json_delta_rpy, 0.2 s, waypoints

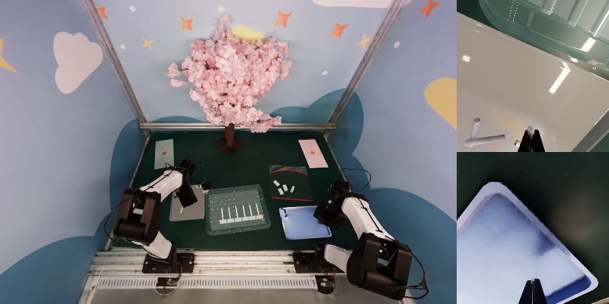R 156 -350 43, 3 3 -100, -64 -77 -4, 4. L 249 251 35, -2 -4 -100, -87 -49 4, 4. Camera -128 66 883, 63 0 -77, 0 -100 0

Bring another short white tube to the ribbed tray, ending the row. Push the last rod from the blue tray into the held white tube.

{"right": {"position": {"x": 15.0, "y": 40.0, "z": 26.6}, "rotation": {"roll": 3.6, "pitch": -11.0, "yaw": 23.3}, "grip": 0.02}, "left": {"position": {"x": 18.7, "y": -25.1, "z": 32.5}, "rotation": {"roll": -11.9, "pitch": 1.2, "yaw": 8.0}, "grip": 0.01}}
